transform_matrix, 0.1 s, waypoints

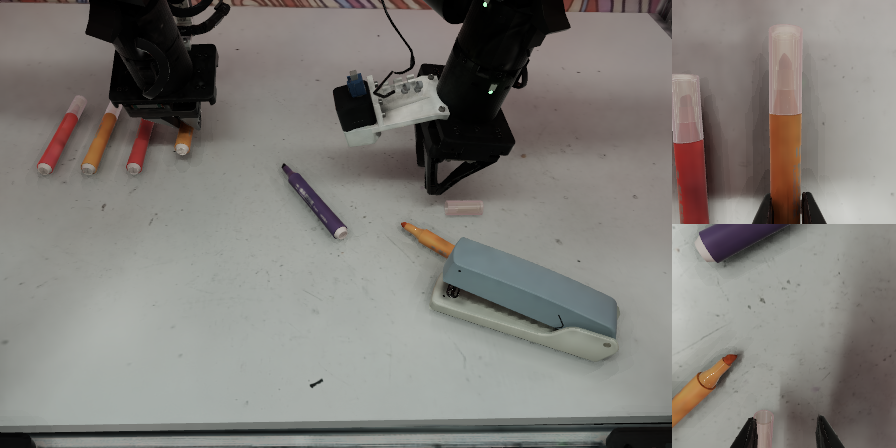R 285 -108 48, 10 16 -98, 99 9 12, 35. L 392 154 31, 39 -5 -92, 0 -100 5, 14. Camera -142 9 411, 70 -4 -71, -2 -100 3
right matrix: -0.111 0.989 0.101 0.285 0.983 0.094 0.160 -0.108 0.149 0.117 -0.982 0.048; gripper: 0.035
left matrix: 0.920 0.000 0.393 0.392 0.020 -0.999 -0.047 0.154 0.392 0.051 -0.919 0.031; gripper: 0.014

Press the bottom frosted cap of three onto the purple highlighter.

right matrix: -0.037 0.997 0.066 0.279 0.999 0.035 0.037 -0.145 0.035 0.067 -0.997 0.039; gripper: 0.037
left matrix: 0.944 0.001 0.330 0.375 -0.003 -1.000 0.014 0.165 0.330 -0.014 -0.944 0.015; gripper: 0.000
